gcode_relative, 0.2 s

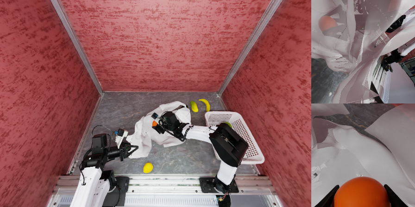R 356 51 75, 48 64 -60, 85 -50 14, 63. L 159 165 160, 32 -90 -28, -62 -43 66, 14. Camera -51 57 799, 63 0 -77, 0 -100 1

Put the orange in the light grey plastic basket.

T1 G91 G1 X-19.0 Y-15.9 Z17.7 A-0.3 B1.5 C-2.3 S59.3
T2 G91 G1 X0.0 Y0.0 Z0.0 A0.0 B0.0 C0.0 S0.0
